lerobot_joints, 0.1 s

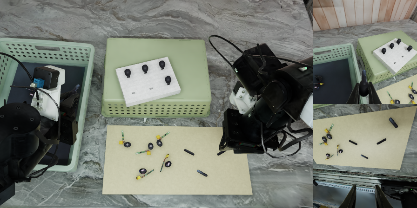R joints 23 78 62 -74 -13 30, 181 -183 137, -11 22 -97, -13 -97 -20, 30. L joints -39 51 25 1 -17 -10, 275 145 179, 85 -32 -41, -34 -94 4, 14. Camera 4 9 712, 43 -6 -90, -3 -100 6
{"right_j1.pos": 23.3, "right_j2.pos": 78.4, "right_j3.pos": 61.9, "right_j4.pos": -74.3, "right_j5.pos": -13.4, "right_j6.pos": 30.1, "right_grip.pos": 32, "left_j1.pos": -38.9, "left_j2.pos": 51.0, "left_j3.pos": 25.2, "left_j4.pos": 0.9, "left_j5.pos": -16.7, "left_j6.pos": -10.5, "left_grip.pos": 15}

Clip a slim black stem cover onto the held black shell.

{"right_j1.pos": 22.4, "right_j2.pos": 76.2, "right_j3.pos": 59.8, "right_j4.pos": -75.2, "right_j5.pos": -7.9, "right_j6.pos": 17.7, "right_grip.pos": 32, "left_j1.pos": -29.1, "left_j2.pos": 51.3, "left_j3.pos": 24.7, "left_j4.pos": -8.4, "left_j5.pos": -12.1, "left_j6.pos": -9.8, "left_grip.pos": 0}
